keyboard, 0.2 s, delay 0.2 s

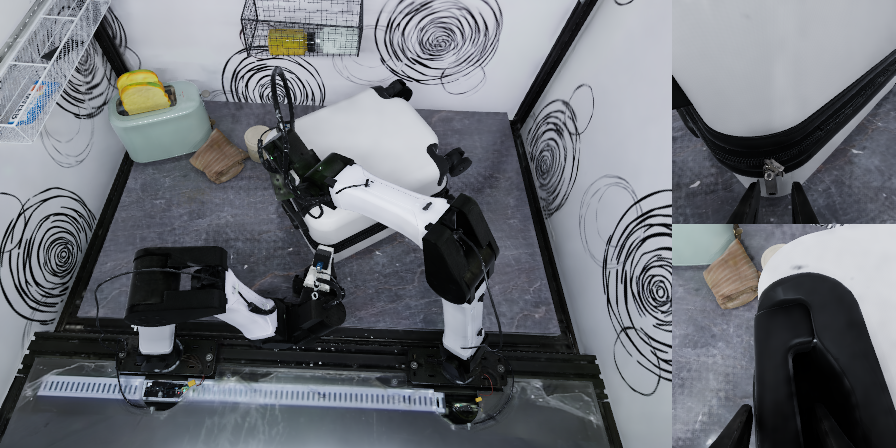R -94 703 535, -31 72 62, 93 9 37, 44. L -10 808 380, 23 23 94, 97 3 -25, 23. Camera 894, 1 86 51, 100 -2 0

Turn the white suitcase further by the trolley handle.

R> d2 r21 s3 L> a19 r5 s13 z21
